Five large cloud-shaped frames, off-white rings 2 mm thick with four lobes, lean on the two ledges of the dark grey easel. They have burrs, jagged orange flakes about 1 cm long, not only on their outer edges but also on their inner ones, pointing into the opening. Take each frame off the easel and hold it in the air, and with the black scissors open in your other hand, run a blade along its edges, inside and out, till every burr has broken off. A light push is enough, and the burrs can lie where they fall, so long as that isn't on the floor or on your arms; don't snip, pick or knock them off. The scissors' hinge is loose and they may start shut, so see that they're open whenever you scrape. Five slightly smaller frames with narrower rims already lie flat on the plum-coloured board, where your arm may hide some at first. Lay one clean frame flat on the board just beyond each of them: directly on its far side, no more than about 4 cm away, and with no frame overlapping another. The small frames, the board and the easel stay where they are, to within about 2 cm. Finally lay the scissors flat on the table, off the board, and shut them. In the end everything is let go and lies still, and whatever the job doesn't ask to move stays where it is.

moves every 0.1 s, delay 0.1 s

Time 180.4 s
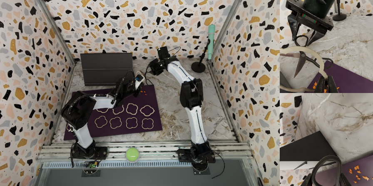C555 R512698438447573543548568444039 L501694400567533566565517426005

R540526474488497485490 L476493482488495507496
R540539457484497484490 L476499484488495507497
R535526454488496486490 L469510484485495508497
R531502460495495488490 L460516485484494508496
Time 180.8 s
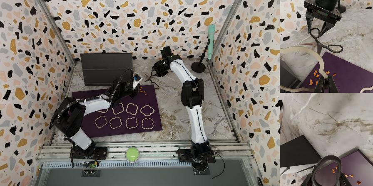C555 R522706432456584531557553437039 L496691395563543565565515426005

R531490464499496490490 L453517485484494508496
R532490467499496490490 L452518483484495508496
R533498466497497489490 L455519480484497508496
R532505465495496489490 L457520478484498508496
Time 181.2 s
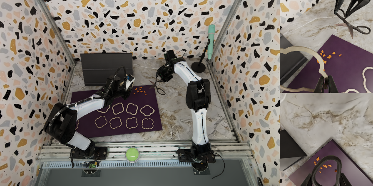C555 R530706420462589526563546437039 L481694392554555564571511430005

R525506471495497491490 L470517480487500506496
R526505470495497491490 L470516479487500506496
R527504468496497490490 L467516479487500506496
R531504463495497489490 L459516478486499507496
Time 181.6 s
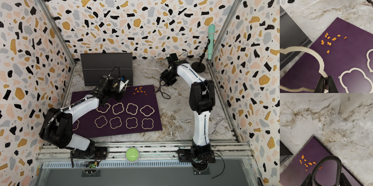C555 R536709412468592521568538437039 L470698389547566559572509432005

R526501471496497491490 L469512481488499505496
R526501471496497491490 L471513479488500505496
R528505468495497490490 L469514478487501505496
R532508461493497489490 L461513478486499505496
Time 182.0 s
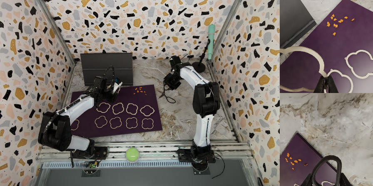C555 R542709404473595518571532437039 L460701386541573554574507433005

R526504469494497491490 L471509481489500504496
R527504469494497491490 L474507481489501504496
R528505466494497490490 L472506481489501504496
R532507458492496489490 L463506481488499505496
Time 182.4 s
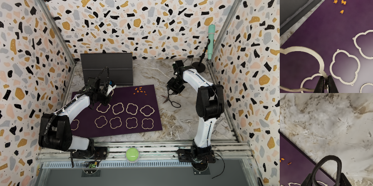C555 R549712395481597513575523438039 L447706381534583545576504435005

R527504467494497490490 L472502486491500503496
R527504468494497490490 L474503485490501503496
R527506465493497490490 L471506484489500504496
R531509459492497489490 L464509482487499505496
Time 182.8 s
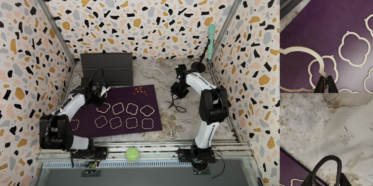C555 R555713386487599508577515439039 L436708377528588539578503438005

R526506468493497491490 L473508484488500504496
R522510474494497492490 L472508483488500504496
R518515478495497493490 L468508483487499505496
R518521476494497493490 L460510481486498506496
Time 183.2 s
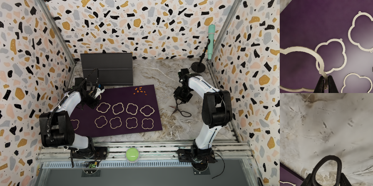C555 R561715380493600505579509439039 L428711374523592532579501439005

R515516481495498494490 L470508484488499505496
R512517489498498495490 L471508482488500505496
R509522493499499496490 L468508481487499505496
R508529493498499497490 L459509480486497506496
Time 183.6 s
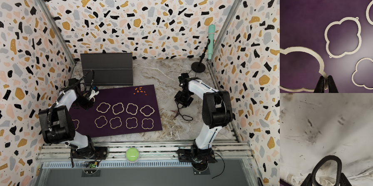C555 R563722375496600501580504440039 L415714371516596523581500442005

R508524493497499497490 L469507483488498505496
R507522494497499497490 L471508483488499505496
R507520493496499497490 L469509482487499505496
R507520491495499497490 L465510481486498505496
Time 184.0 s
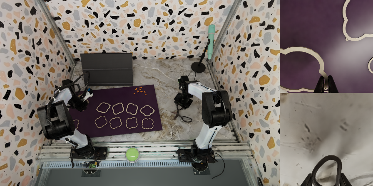C555 R563727376496600504580506441039 L404717368509599514583501445005

R507518490494499496490 L472508483488498504496
R508515489494500496490 L484512486490500503496
R508512488494500496490 L492514489491500502496
R507511487494500497490 L494517490492499501496
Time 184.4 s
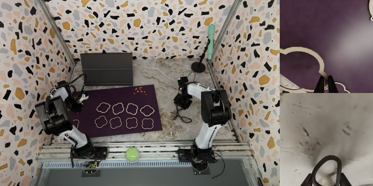C555 R564729376496600504580506441039 L396721365503600507585501447005

R507510487494500497490 L496518491493499500496
R507510487493500497490 L497516490493498500496
R507508489494500497490 L498515490494498499496
R505505490495499498490 L499512490494498499496
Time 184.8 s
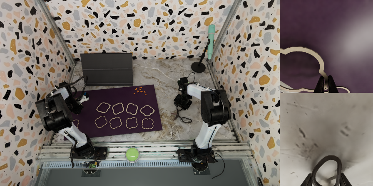C555 R564731375497600503580504441039 L394725365501600503584501446005

R503502493497499498490 L500512490495498499497
R502501496 L501512490495498498496
R500500498 L502513489495498498496
L502511490495499498496
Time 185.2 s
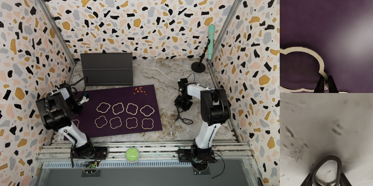C555 R565732373499600500581501441039 L393728365500600502584501446005

L502508490495499498496
L502505491495499498496
L502504490495498498496
L503504490495498497497
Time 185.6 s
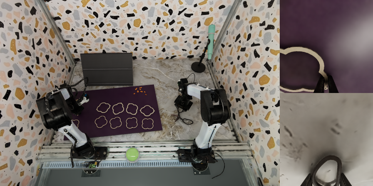C555 R566732373499600500581500441039 L393729365499600502584502447005

L503504490495499497497
L503503491496499497497
L503502492497499498496
L503502492496499498496
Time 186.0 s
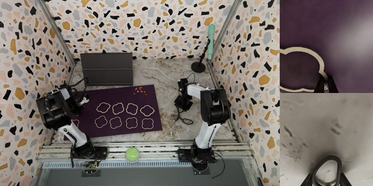C555 R566732373499600500581500441039 L393730364500600501585501447005

R500500500500500501518 L503502492496499498518
R500500500500500501518 L503502492497499498518
R500500500500500501516 L503502492496499498513
L504502491496499497500
L504502491496499497500
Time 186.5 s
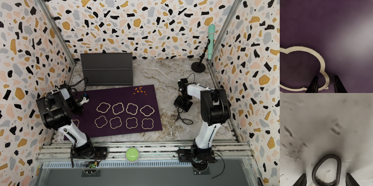C555 R566732373499600500581500441056 L393730365499600501585501447022

L504502492496499498500
R499478500 L504483493497500498500
R499455500 L503464495
R500456498501507500506 L503450496500500499520
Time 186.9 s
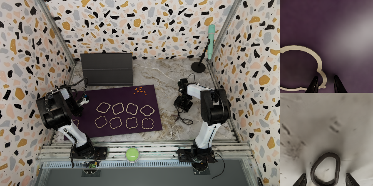C555 R566731372499600497581499441056 L394729361502600496585496447022

R501464497503514500506 L501441500504500502520
R502481491502515500500 L502451498505500502510
R503491488500518500506 L504454494504500501520
R504494487500521500506 L505455493503500501520
